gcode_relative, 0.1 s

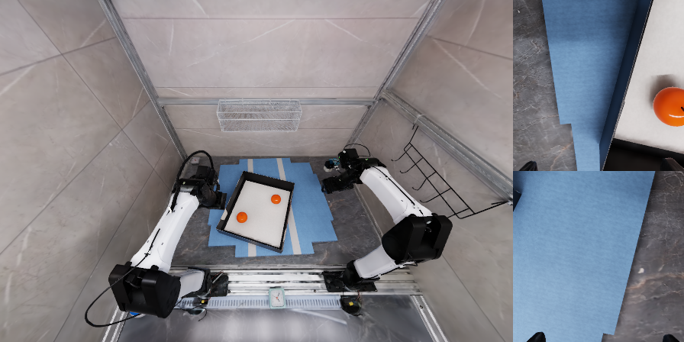R 359 -290 175, 25 6 -97, 21 -98 0, 78. L 285 267 185, 28 -2 -96, -7 -100 0, 77. Camera -42 90 799, 64 -2 -77, -3 -100 0

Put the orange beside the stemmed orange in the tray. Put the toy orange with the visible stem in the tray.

T1 G91 G1 X0.2 Y0.2 Z0.6 A0.0 B0.0 C0.0 S77.9
T2 G91 G1 X0.2 Y0.0 Z0.3 A0.0 B0.0 C0.0 S77.4
